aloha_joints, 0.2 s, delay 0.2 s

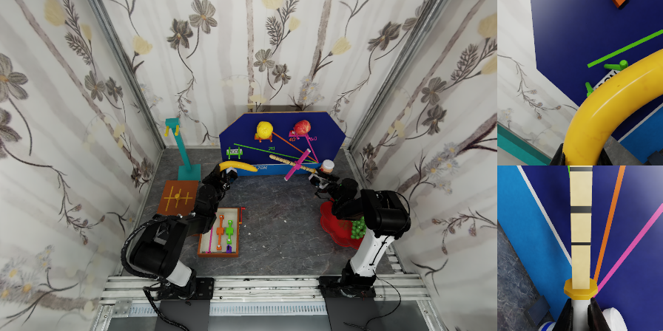R joints -6 111 38 66 -27 -61, 470 -271 123, 92 37 -13, 31 -46 83, 13. L joints -19 89 30 62 -13 45, 419 191 223, 99 -14 5, -7 -71 -70, 25. Camera -119 86 912, 63 -2 -78, -1 -100 1
[-0.325, 1.557, 0.529, 1.076, -0.218, 0.787, 0.27, -0.097, 1.939, 0.657, 1.146, -0.470, -1.062, 0.14]

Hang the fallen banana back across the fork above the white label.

[-0.326, 1.539, 0.559, 1.151, -0.232, 0.810, 0.00, -0.097, 1.939, 0.657, 1.146, -0.470, -1.062, 0.00]
